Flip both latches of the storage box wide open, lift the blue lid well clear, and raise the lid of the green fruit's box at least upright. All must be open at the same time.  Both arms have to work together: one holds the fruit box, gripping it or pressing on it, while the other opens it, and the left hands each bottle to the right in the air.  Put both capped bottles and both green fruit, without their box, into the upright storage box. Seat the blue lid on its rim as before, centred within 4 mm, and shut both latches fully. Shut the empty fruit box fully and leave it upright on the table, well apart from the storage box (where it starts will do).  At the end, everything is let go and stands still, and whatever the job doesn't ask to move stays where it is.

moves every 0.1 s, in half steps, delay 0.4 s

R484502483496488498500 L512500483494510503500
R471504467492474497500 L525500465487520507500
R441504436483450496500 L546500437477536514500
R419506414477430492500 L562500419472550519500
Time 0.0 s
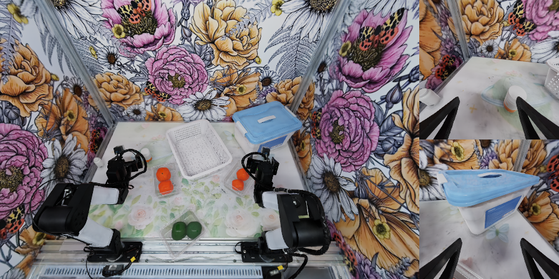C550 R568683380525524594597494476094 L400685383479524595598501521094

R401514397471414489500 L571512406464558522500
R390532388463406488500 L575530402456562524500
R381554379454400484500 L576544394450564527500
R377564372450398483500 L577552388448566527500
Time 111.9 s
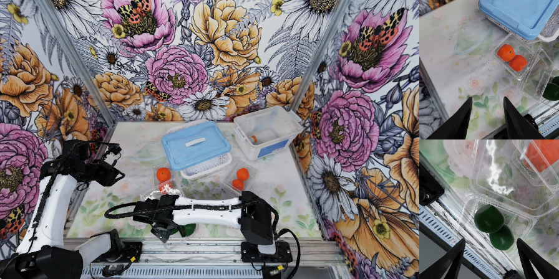C550 R465690303490598517557492582088 L408664345526585545586500449051

R485550512
R487554511
R489544511
R489536509
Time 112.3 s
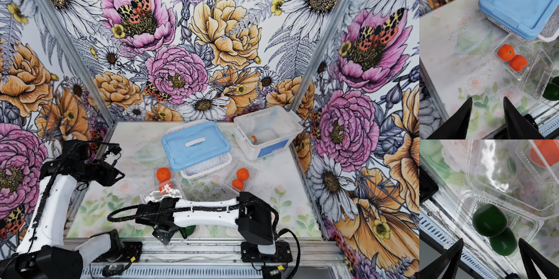C550 R466694302490598517556492582088 L408664345526585545586500449051

R491534511
R493536513
R495538513
R497534512
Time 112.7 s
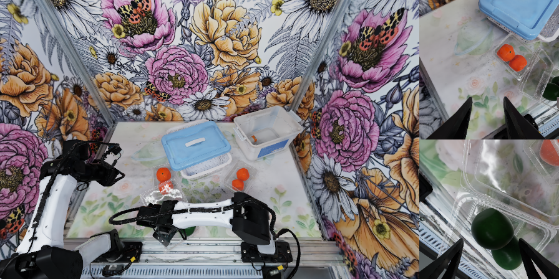C550 R464699302489598517555492583088 L408664345526585545586500449051

R497532514
R497534514
R497534514
R499530512
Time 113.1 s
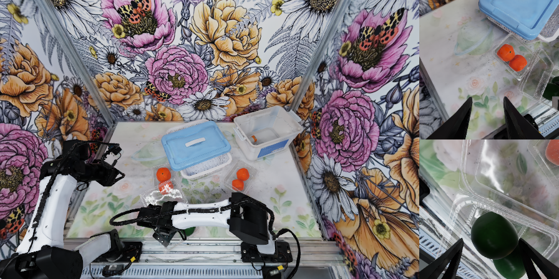C550 R464702303488598517555492583088 L408664345526585545586500449051

R499522510
R501518510500502498495
R501516510500502498495
R501516510500502498492
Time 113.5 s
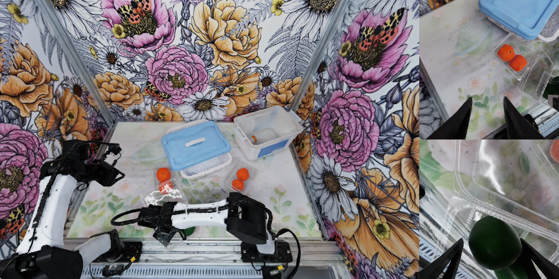C550 R463704303488598517555492583088 L408664345526585545586500449051

R501516508500502498492
R503510506500502498492
R500506502500500500492
R500500500500500500492
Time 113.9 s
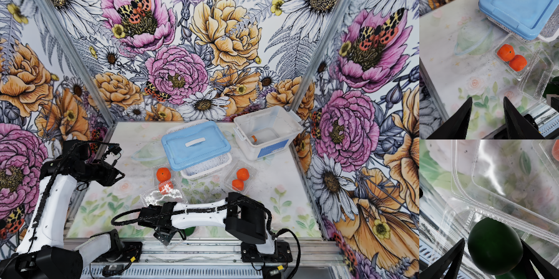C550 R463705304488598517555492583083 L408664345526585545586500449051

R500500500500500500492
R500498500500500500492
R500498500500500500492
R500498500500500500492
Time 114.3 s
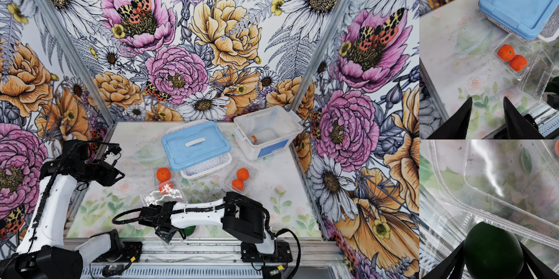C550 R463707304489598517556492583071 L408664345526585545586500449051

R500498500500500500495
R500498500500500500495
R500498500500500500506
hold
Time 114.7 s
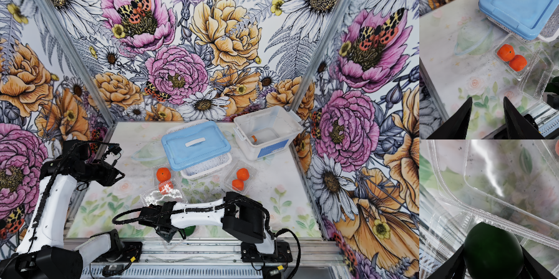C550 R463707304489598517556492583065 L408664345526585545586500449051

hold
hold
R502486498
R504472496
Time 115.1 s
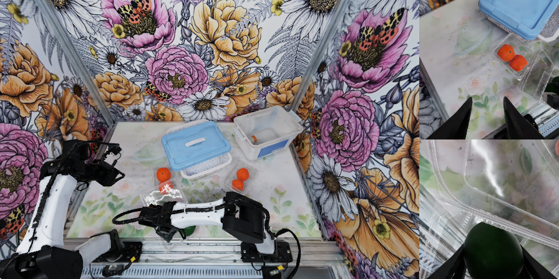C550 R463707304489598517556492583065 L408664345526585545586500449051

R509436489
R508400483
R514366482
R520346484503500508500
R535356486
R545376491500502502500
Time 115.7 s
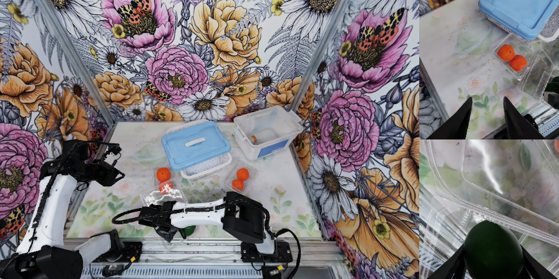C550 R464705304492598517555491583065 L408664345526585545586500449051

R578402534502512502500
R606418576503522508500
R628426610503530514500
R635432619504530516500
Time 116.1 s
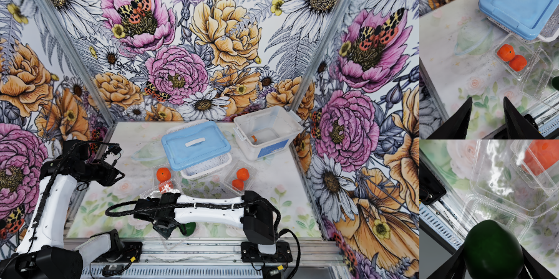C550 R465685303487598517556493583065 L408664345526585545586500449051

R624438612506524518500
R615448609508520517500
R613454607508516515500
R609452608510514515500
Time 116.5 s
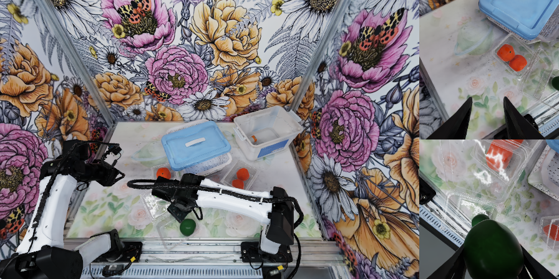C550 R481673317486597520567495574065 L408664345526585545586500449051

R605452610512512517500
R604448612514512517500
R598440617518512518500
R595436621522510520500
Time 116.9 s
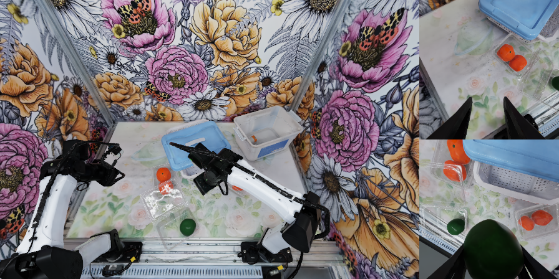C550 R503666338484595526580498560065 L408664345526585545586500449051

R591446626520510516500
R593456627520510514500
R591456630521512514500
R595454629523514514500
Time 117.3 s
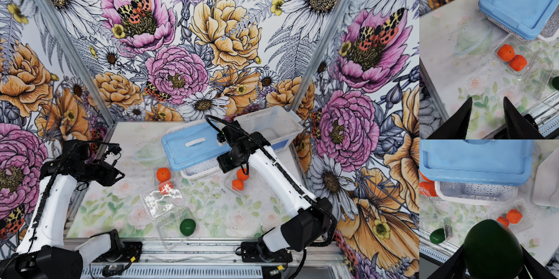C550 R524660356483593532589500546065 L408664345526585545586500449051

R598454633527516511500
R598454637529518511500
R600460637529520509500
R600462637529522507500
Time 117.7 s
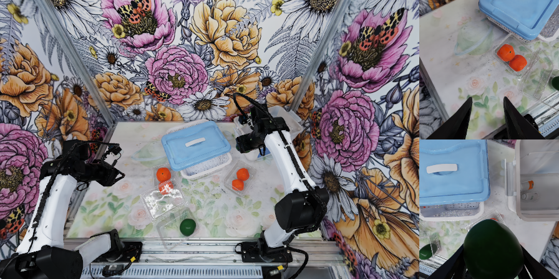C550 R543655376483590540594503534065 L408664345526585545586500449051

R602466636531526507500
R604468636533528505500
R608480638536536502500
R613488641540544500500
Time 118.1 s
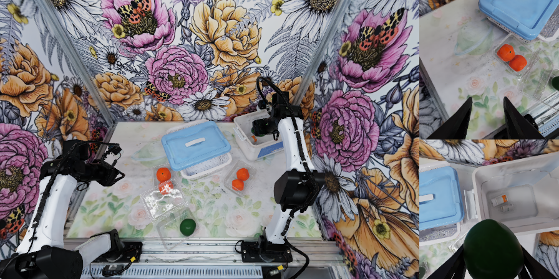C550 R563652397486585550598504520065 L408664345526585545586500449051

R603510626542552496500
R596524617543558492500
R563552588527546493500
R542566574516532496500
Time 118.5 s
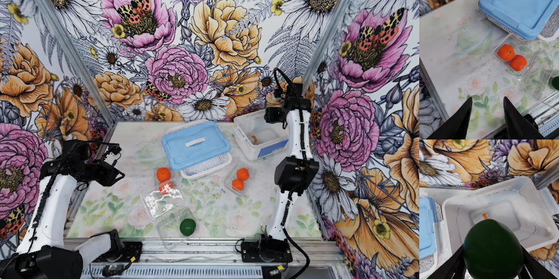C550 R583652420496577564600503502065 L408664345526585545586500449051

R520584560502520502500
R507606546490512505500
R499610534486508505500
R495606527484504504500
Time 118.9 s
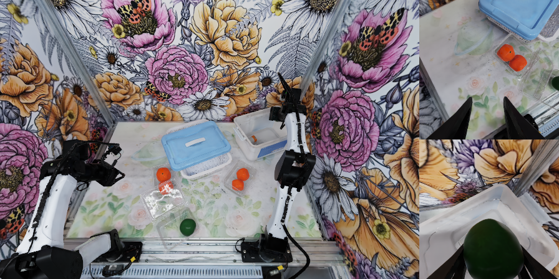C550 R593662431511572568598501483065 L408664345526585545586500449051

R495596527490504503500
R497590532
R497574534
R500560538508502497500
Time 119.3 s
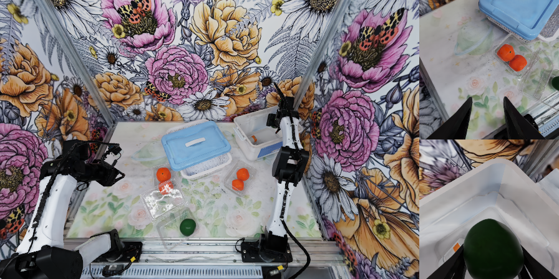C550 R596683436513579560597501477065 L408664345526585545586500449051

R500544536510502497500
R499534532510502497500
R499516526510502497500
R496504522510502497500
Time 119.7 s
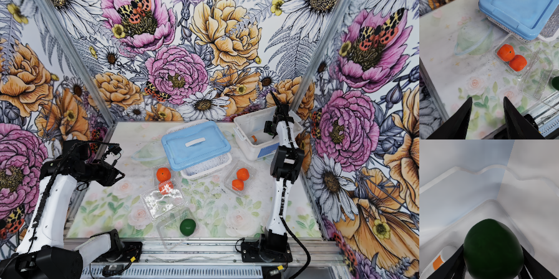C550 R596698437512583554597501476065 L408664345526585545586500449051

R496500519508502499500
R496502517506502499500
R496500517506502499500
R496500517506502499500
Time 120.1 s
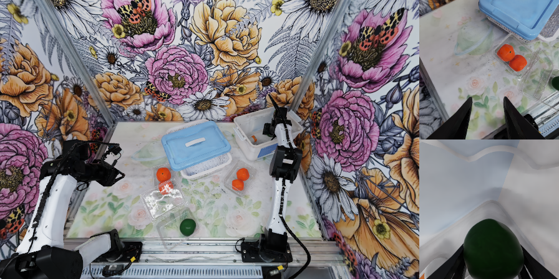C550 R597704439513582555597501476065 L408664345526585545586500449051

R496498517506502499500
R495490515508500499500
R495486513506500497500
R497488508
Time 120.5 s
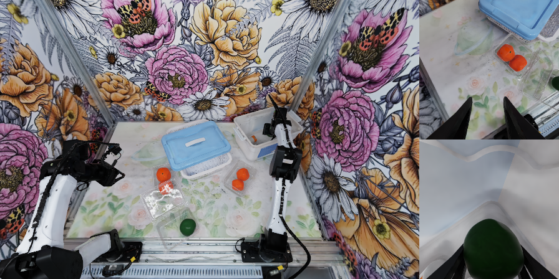C550 R597705440513582555597501476065 L408664345526585545586500449051

R498490502
R500494500
hold
hold
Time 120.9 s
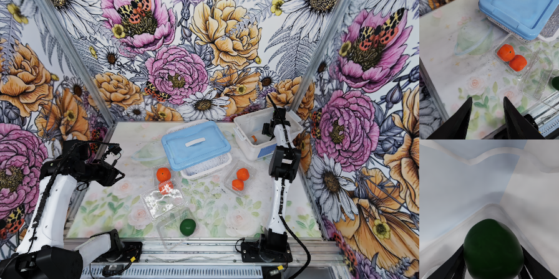C550 R596705442513581557597501476065 L408664345526585545586500449051

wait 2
R502498498500500500522
R502500498500500500522
R502500498500500500513
hold
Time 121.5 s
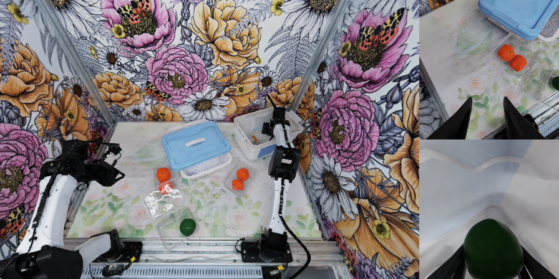C550 R596704442514581558597501476065 L408664345526585545586500449051

hold
hold
R497476490
R494450484
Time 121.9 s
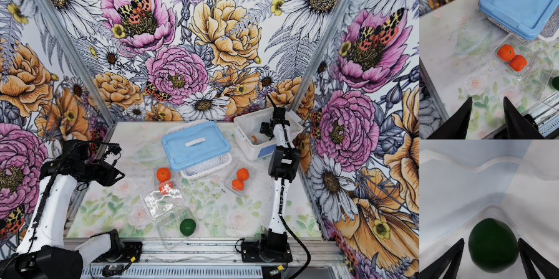C550 R596704442514581558597501476086 L408664345526585545586500449051

R491402475502500500500
R489352469508500499500
R491312475520500496500
R494298482530500495500
R496308480533500493500
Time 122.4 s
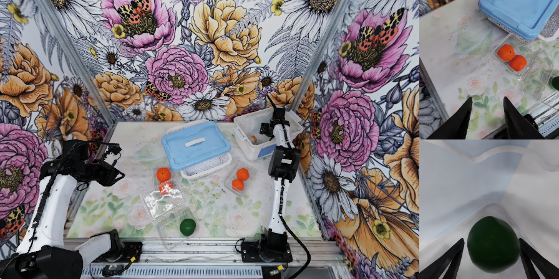C550 R596705441513582556597501476086 L408664345526585545586500449051

R495332472531498493500
R469386447514492499507
R440422426503484506507
R407452399489478511500
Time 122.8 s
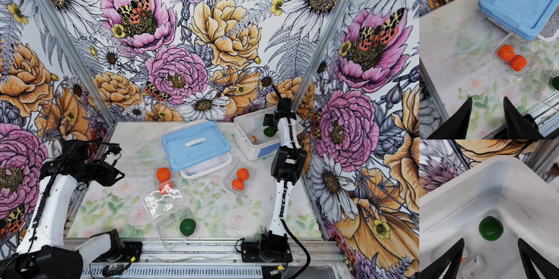C550 R595679438515575564597501476086 L408664345526585545586500449051

R380468381481470514500
R362478369475466515500
R359488361471464513500
R365504357469466511500
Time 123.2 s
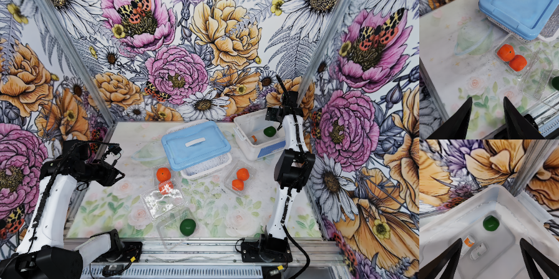C550 R592663429515571569597502477093 L408664345526585545586500449051

R371516354467468509500
R373526352464470506500
R375528354464470504500
R377532352466472499500
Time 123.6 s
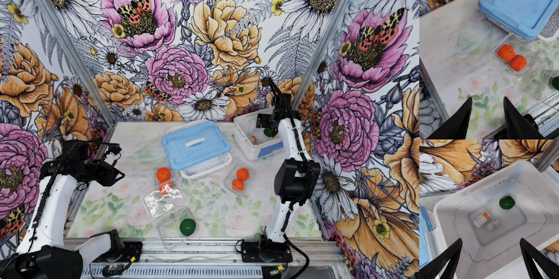C550 R572659410501579562599506491093 L408664345526585545586500449051

R383536351466474497500
R391538350467478493500
R397538354469482491500
R401542355471484487500
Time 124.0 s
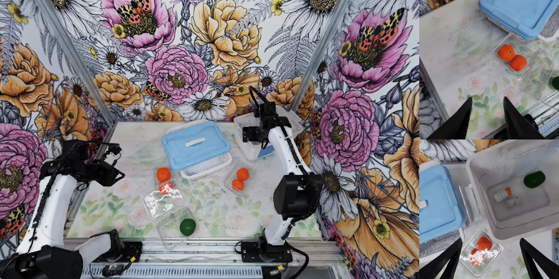C550 R549663387489588546599508509093 L408664345526585545586500449051

R403544355470486483500
R407546357474486481500
R411546356476488476500
R415546358479490474500
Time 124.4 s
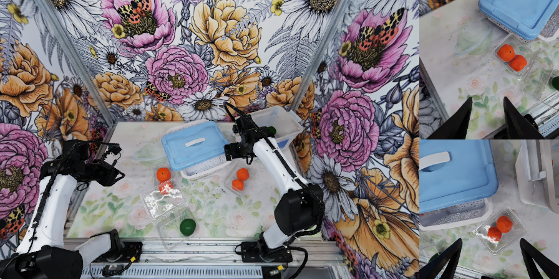C550 R530668367486594532597507523093 L408664345526585545586500449051

R418542363481490474500
R420548367483492470500
R421554369484492465500
R419544375490492465500
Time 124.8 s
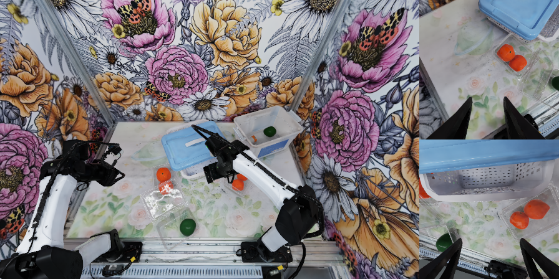C550 R510675345490598519593502537093 L408664345526585545586500449051

R418530380495492466500
R434520400499494470500
R453518414499496470500
R482512443499500474500
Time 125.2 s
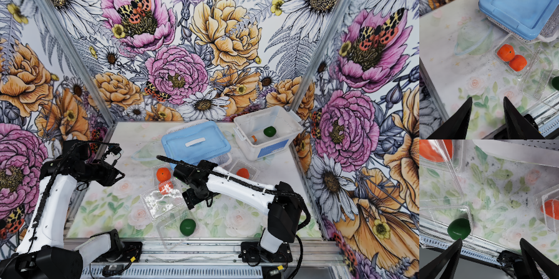C550 R490684320501599511586494550093 L408664345526585545586500449051

R500506464502502476500
R519500484502504480500
R523498494502504482500
R526500497500502484500
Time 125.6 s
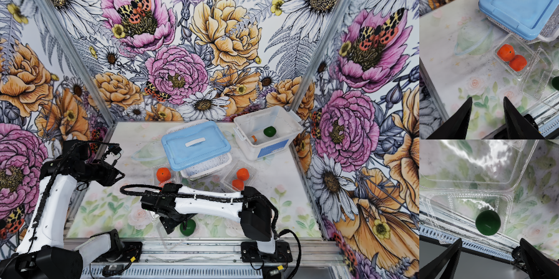C550 R476688306508599510582488556093 L408664345526585545586500449051

R524500498501502486500
R524502498501500486500
R522502498501500486500
R520502498501500488500
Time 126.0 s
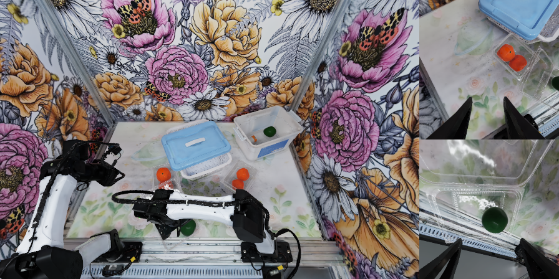C550 R474688302511599510582485556093 L408664345526585545586500449051

R514500499501500490500
R508498499
R504498500
hold
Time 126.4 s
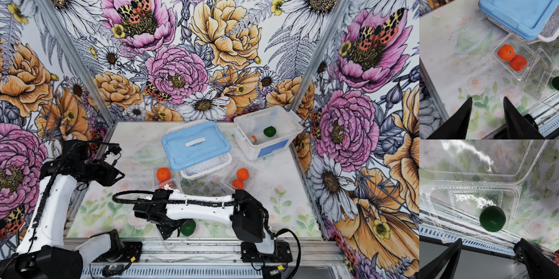C550 R476688302514598510581482555093 L408664345526585545586500449051

hold
hold
hold
R500520498500500502495
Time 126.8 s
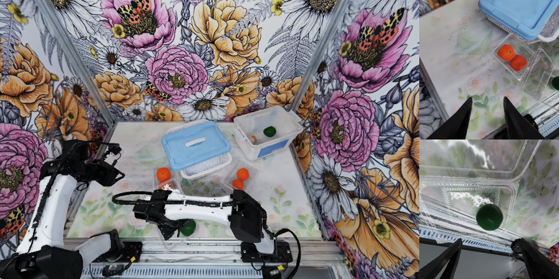C550 R477688302518598511581479555093 L408664345526585545586500449051

R502540496500500502495
R502556496
R498560496
R490548499501500508500
R488542499501502508500
R486536501501500508500
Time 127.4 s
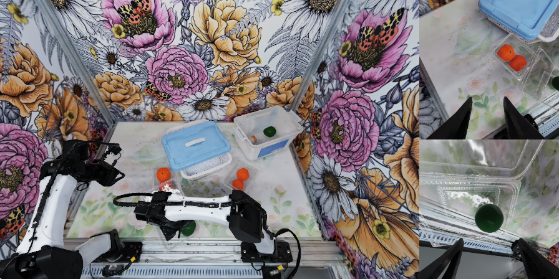C550 R479691302520597511580478555088 L408664345526585545586500449051

R488538499
R488536497
R485532495
R485528495
